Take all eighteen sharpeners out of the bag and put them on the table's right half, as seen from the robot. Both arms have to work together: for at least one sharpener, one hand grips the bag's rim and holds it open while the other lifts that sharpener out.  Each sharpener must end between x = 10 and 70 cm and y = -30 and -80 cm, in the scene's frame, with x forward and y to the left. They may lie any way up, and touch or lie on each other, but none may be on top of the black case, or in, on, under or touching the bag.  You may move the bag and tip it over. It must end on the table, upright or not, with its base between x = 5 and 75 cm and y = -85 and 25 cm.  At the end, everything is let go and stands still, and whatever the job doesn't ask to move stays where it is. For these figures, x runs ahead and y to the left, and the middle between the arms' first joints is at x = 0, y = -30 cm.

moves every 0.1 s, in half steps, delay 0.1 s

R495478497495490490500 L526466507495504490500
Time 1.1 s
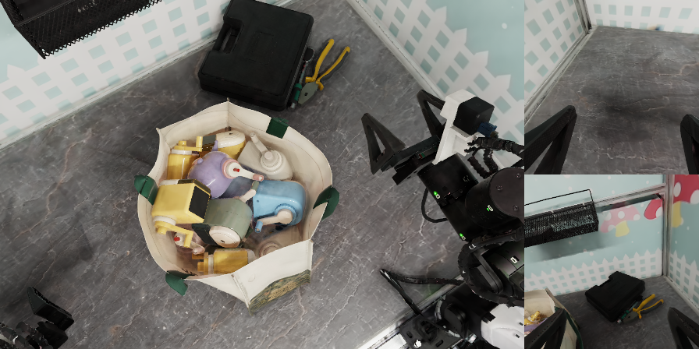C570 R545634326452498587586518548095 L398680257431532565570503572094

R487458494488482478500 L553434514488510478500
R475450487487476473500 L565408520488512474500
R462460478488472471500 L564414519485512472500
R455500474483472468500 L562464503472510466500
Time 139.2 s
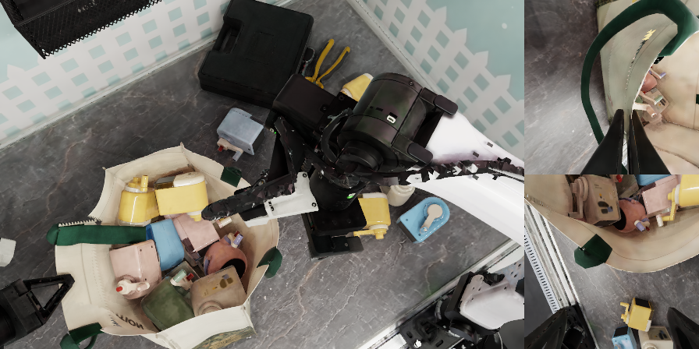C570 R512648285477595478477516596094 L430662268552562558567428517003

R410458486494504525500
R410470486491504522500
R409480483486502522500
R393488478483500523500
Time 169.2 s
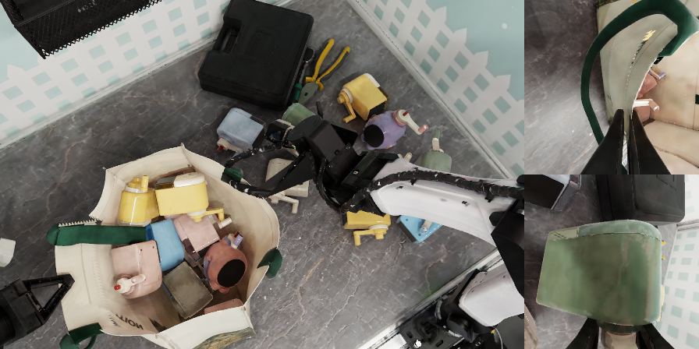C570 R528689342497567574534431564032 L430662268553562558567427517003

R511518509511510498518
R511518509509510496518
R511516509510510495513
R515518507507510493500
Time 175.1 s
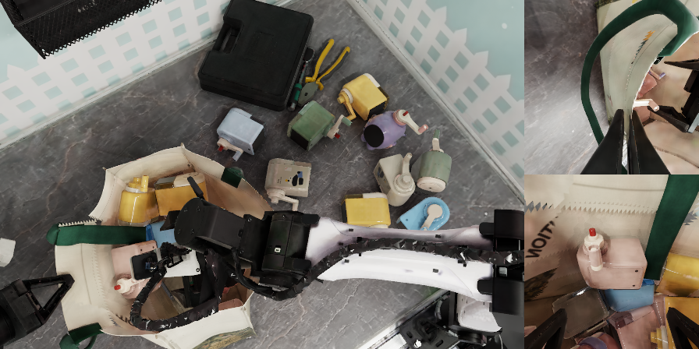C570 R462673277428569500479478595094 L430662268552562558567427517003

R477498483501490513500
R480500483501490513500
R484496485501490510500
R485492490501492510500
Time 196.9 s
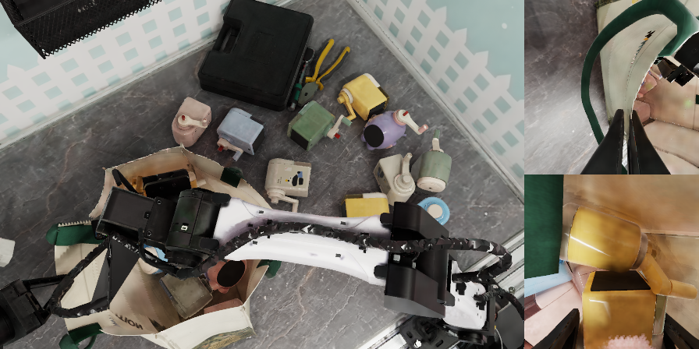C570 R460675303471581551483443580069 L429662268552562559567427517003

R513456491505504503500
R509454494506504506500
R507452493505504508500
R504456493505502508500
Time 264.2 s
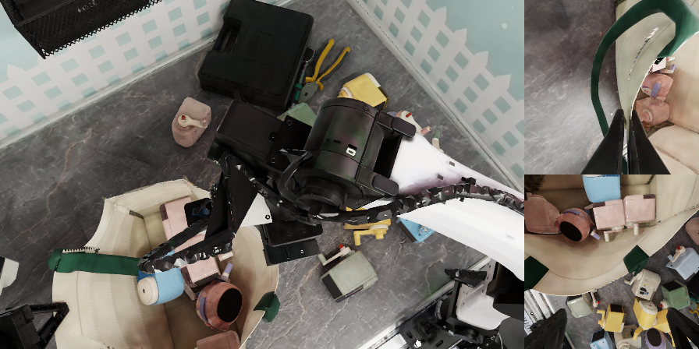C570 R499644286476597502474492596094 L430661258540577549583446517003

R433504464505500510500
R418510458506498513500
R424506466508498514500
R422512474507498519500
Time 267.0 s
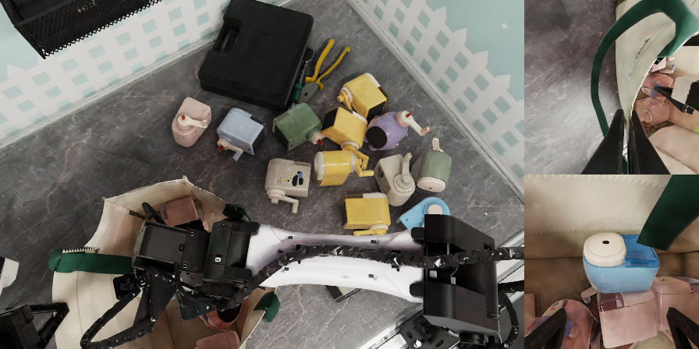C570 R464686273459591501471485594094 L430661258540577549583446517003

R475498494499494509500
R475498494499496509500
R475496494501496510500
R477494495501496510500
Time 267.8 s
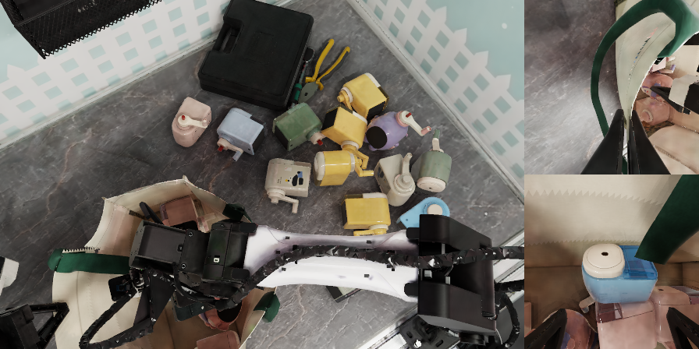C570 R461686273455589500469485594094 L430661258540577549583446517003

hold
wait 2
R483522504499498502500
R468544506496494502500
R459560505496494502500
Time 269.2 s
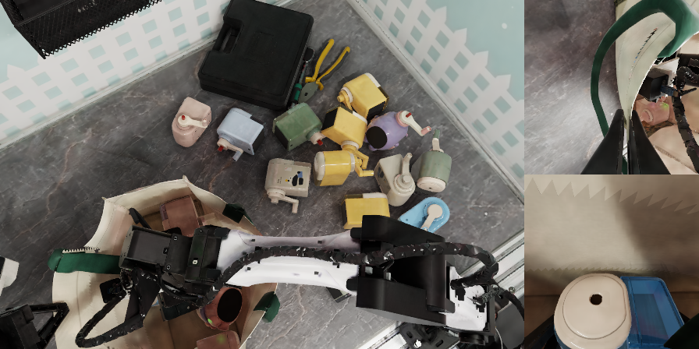C570 R453699273453588496466486593094 L430661258540578549583446517003

R501506503501502498494
R501504503501502498488
R501502503503502499488
R501502506503502499488
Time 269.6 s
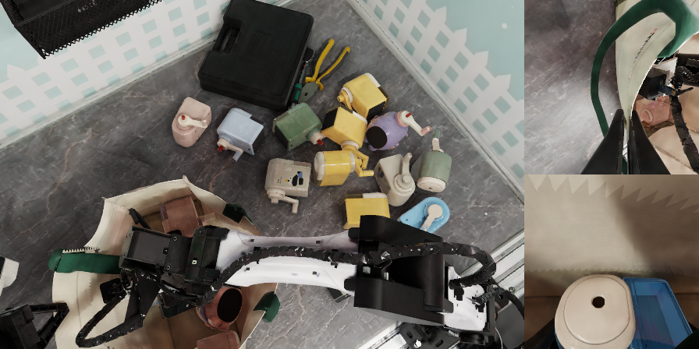C570 R453699273454588496466486593086 L430661258540578549583446517003

R501502506503502499494
R501502506503502499494
R501488503501502498494
R501474503501500498504
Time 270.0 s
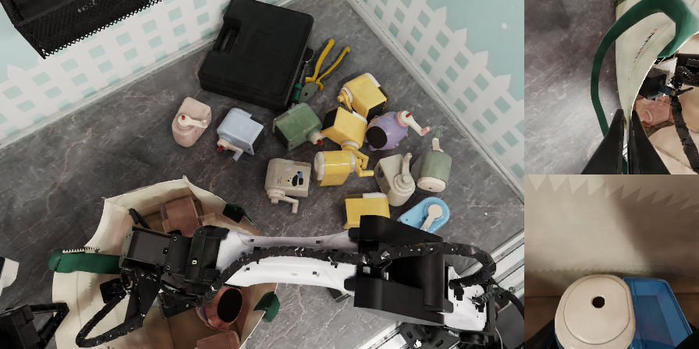C570 R453699273454588496466486593086 L430661258540578549583446517003

R501446503
R502420501
R502400501
R503388499
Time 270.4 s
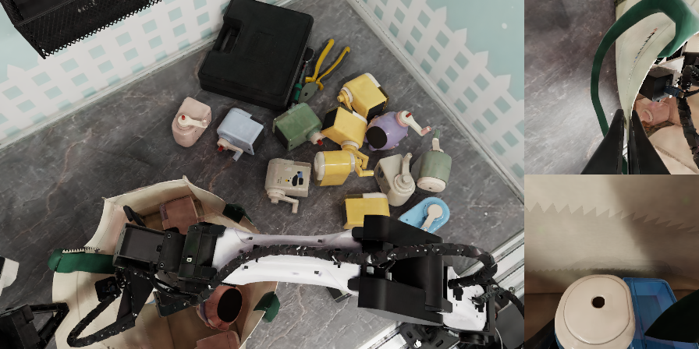C570 R453695273456590497466487593086 L430661258540578549583446517003

R506406499
R508428498
R511448498
R507448497500500507500
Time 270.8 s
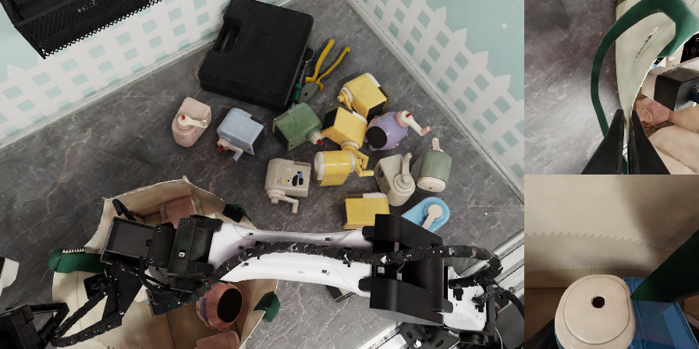C570 R453689273458591497466488593086 L430661258540578549583446517003

R500446500501500510500
R497448501501500513500
R496460500501500510500
R496480500
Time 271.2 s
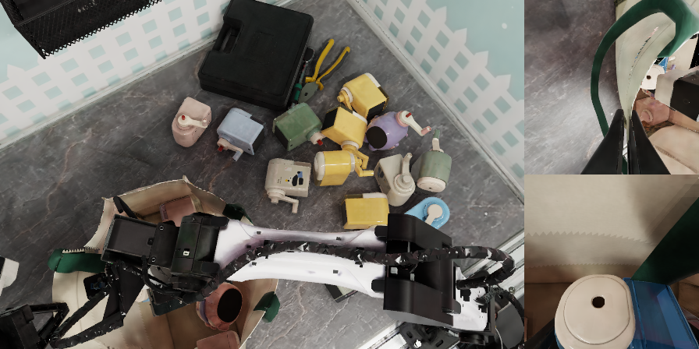C570 R453683273456590497466486593086 L430661258540578549583446517003

hold
R497512501
R498512499
R498510499
R497510501
R498510499
R497510501
R497510501
R498510499
R498510499
R514484500497510498500
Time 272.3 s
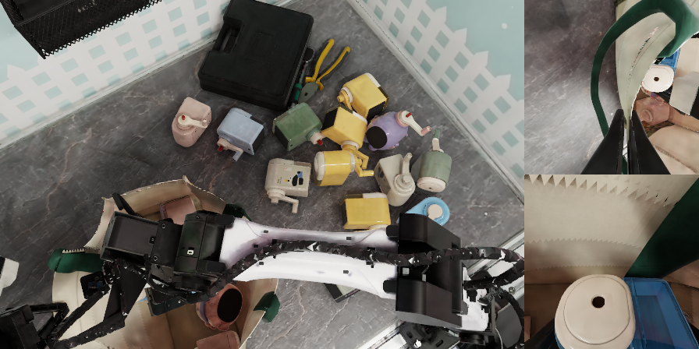C570 R453681273453588497467485593086 L430661258540578548583446517003

R533460500494518494500
R550434499493528493500
R548430499493524496500
R551404502496528500500
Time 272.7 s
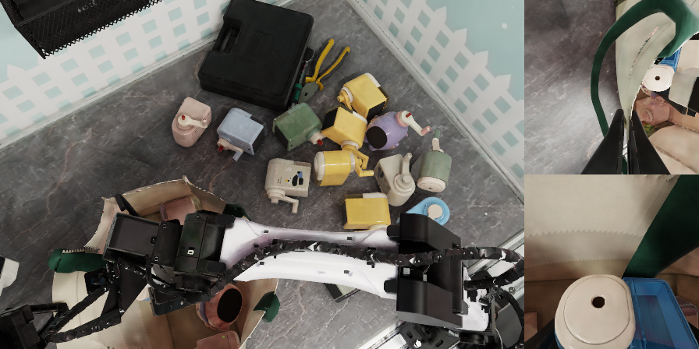C570 R457680273458591498474490596086 L430661258540578548583446517003

R553390503494530501500
R562386503494534498500
R553406503496528500500
R560410502496530500500
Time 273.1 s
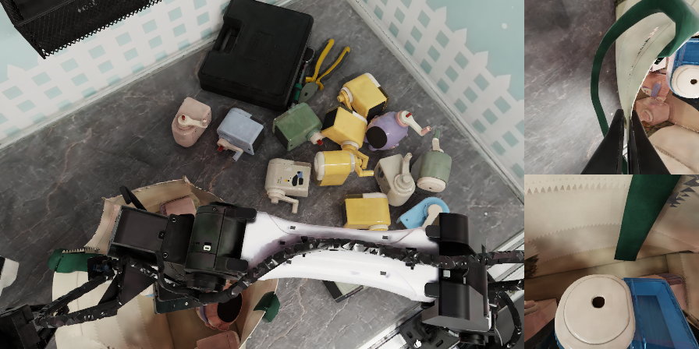C570 R461669274458591500485492599086 L430661258540578548583446517003

R567412502495532497500
R572404505493536496500
R559412504495528497500
R565412506497530498500 L496500500500504500498
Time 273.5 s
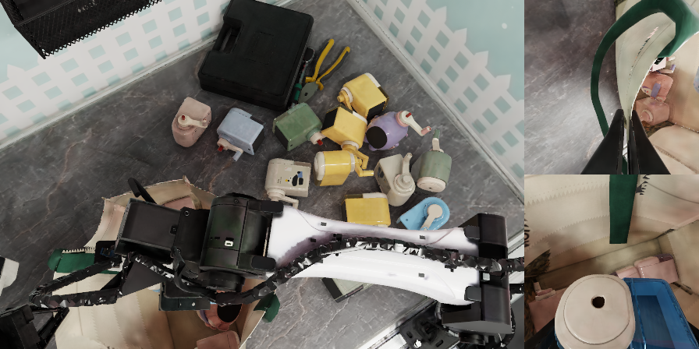C570 R468660274459591503498496600086 L430661258540578548583446517003

R576416508496532495500 L490500496500508500498
R588414511494536494500 L484500495501510503498
R573424508495528497500 L486500496501508503498
R580426515495530497500 L487500494500510500498
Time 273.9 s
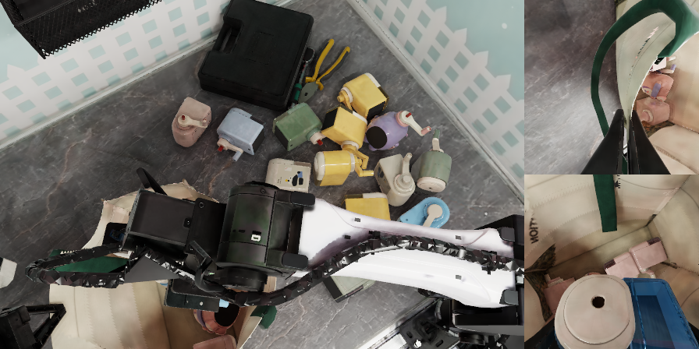C570 R474650274461592505511499599086 L428661257541578547583447515003

R589432521494534494500 L484500495500510500498
R598434524494538491500 L480500494500512500498
R607442530493540493500 L481500493500512500498
R613454534491542492500 L479500492500514500498
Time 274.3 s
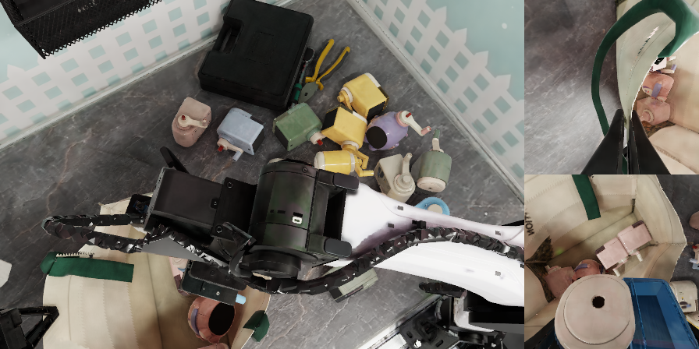C570 R483643277464593507525503597086 L426661256543578545584447511003

R608468531492538490500 L481500493502512501498
R606500531490536486500 L482500491500512500498
R601528528487536483500 L482500491500514500498
R593536525486532481500 L483500494500514500498
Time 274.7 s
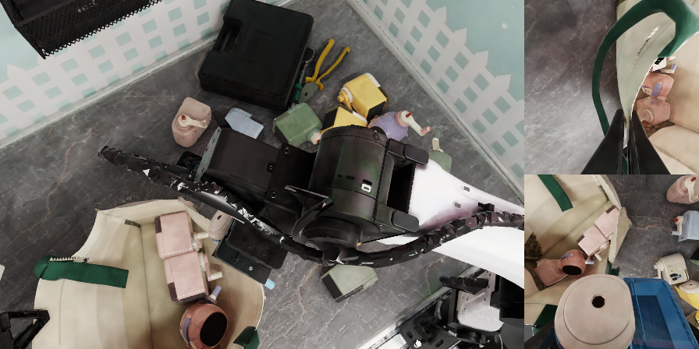C570 R498640284470595509545506589086 L423661255546578542585448505003

R581542525486532484500 L489500495500510500498
R573546520486532489500 L495500497
R567548514486530489500
R555552514486532491500
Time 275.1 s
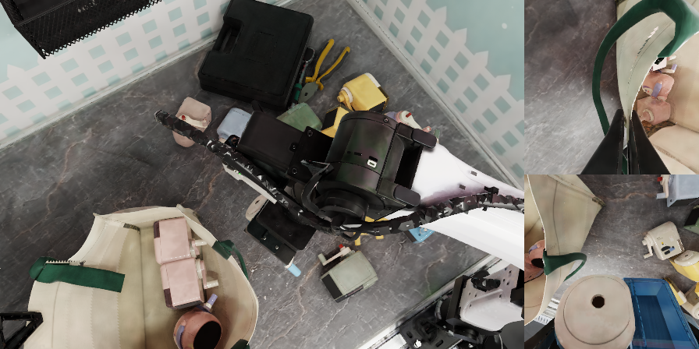C570 R509649290481598506560507580086 L421661254547579540585448502003

R545558512486532491500
R541558510486530491500
R536564506486532491500
R532566506486532491500
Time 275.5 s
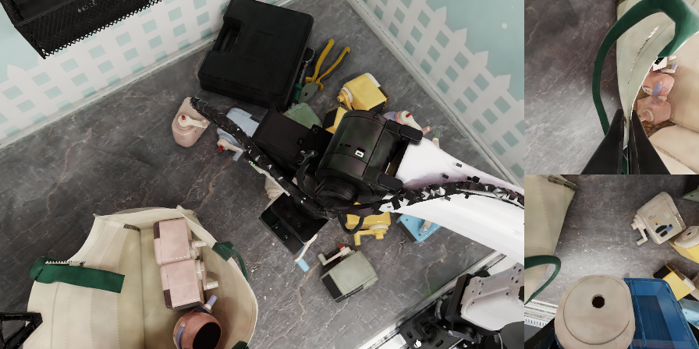C570 R514660293487599502572508569086 L421661254547579540585448502003

R529566502488530490500
R526568500488532490500
R522578499487534487500
R521582497485532483500
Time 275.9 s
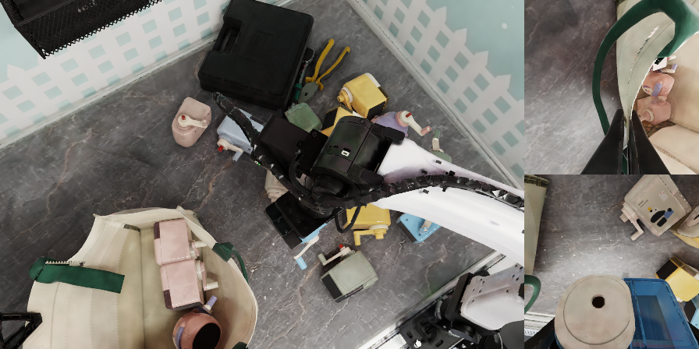C570 R517670294491600499580508559086 L421661254547579540585448501003

R519588496483534482500
R518588495485534483500
R519584493486532481500
R518558490488524485500
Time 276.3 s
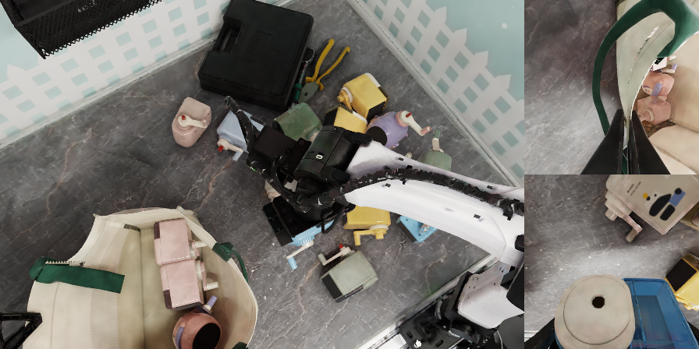C570 R517683295497600494589506546086 L421661254547579540585448501003

R518548490493518489500
R521542489494512491500
R522544488494510491500
R522542488492508490500
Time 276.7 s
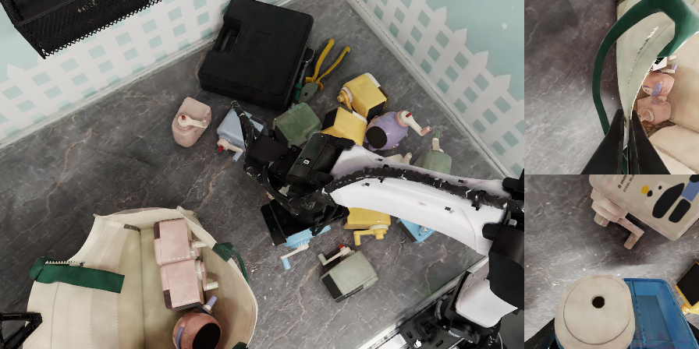C570 R517692295498600492592505538086 L421661254547579540585448501003

R522536488493506489500
R524526489495506490500
R525522487495504490500
R528522485495504490500
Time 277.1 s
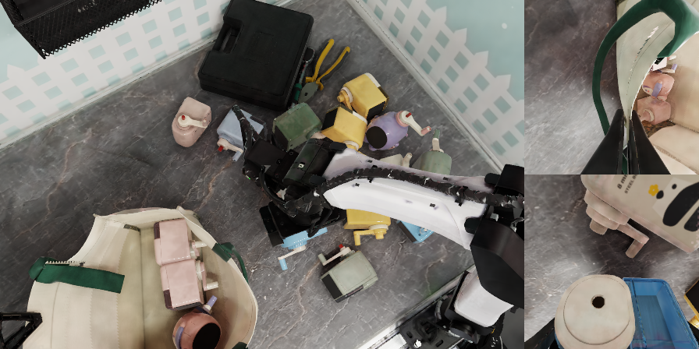C570 R516695295498600492593505537086 L421661254547579540585448501003

R528526485493502489500
R528528485493502489500
R528524485493502489500
R528518485495502490500
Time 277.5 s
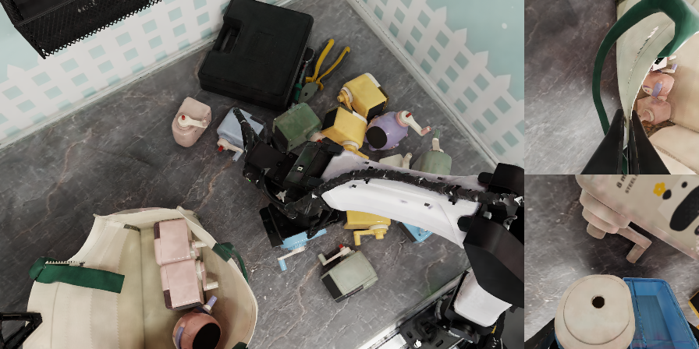C570 R516698295498600492593505536086 L421661254547579540585448501003

R528512485495502490514
R528510485493502489509
R530508483493502489507
R530508483493502489500
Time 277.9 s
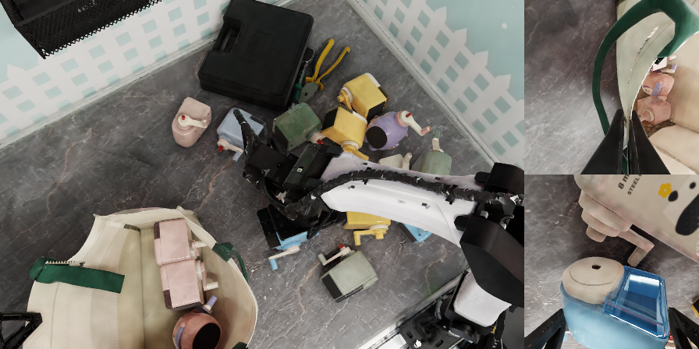C570 R516699295497600492593505536094 L421661254547579540585448501003

R530508483493502489500
R525506487495502490500
R519502493497502493500
R512502496
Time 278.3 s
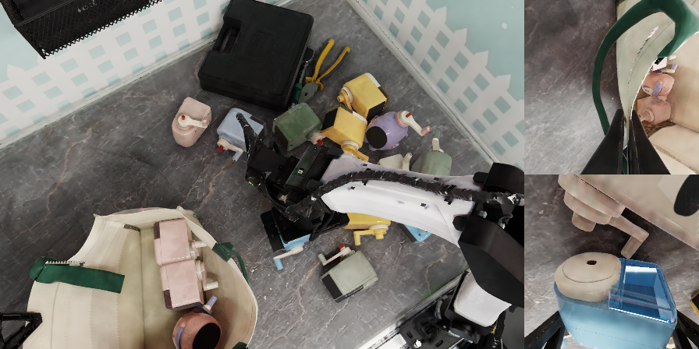C570 R518700294501599489593503536094 L421661254547579540585448501003

R508500498
hold
hold
hold
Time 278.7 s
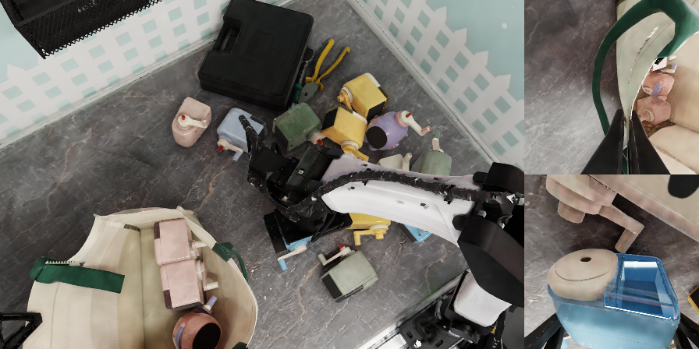C570 R520700293502599488594502535094 L421661254547579540585448501003

hold
R500450504
R497400508503500502500
R490354508513500513500
